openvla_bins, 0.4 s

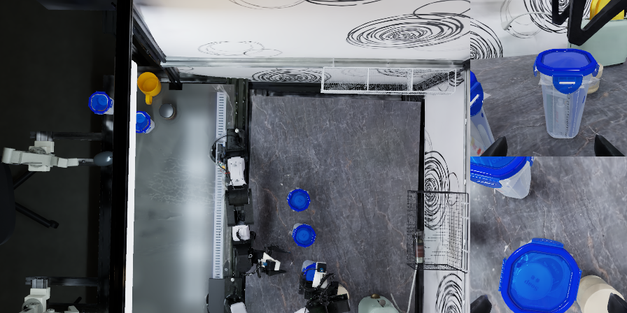R 309 459 1810, 11 -33 94, 99 8 -9, 93. L 195 411 1887, 98 20 8, -20 98 0, 73. Camera 2016, -1 -2 -100

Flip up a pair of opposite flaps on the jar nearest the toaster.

131 130 131 124 134 71 255 128 128 128 128 128 128 196
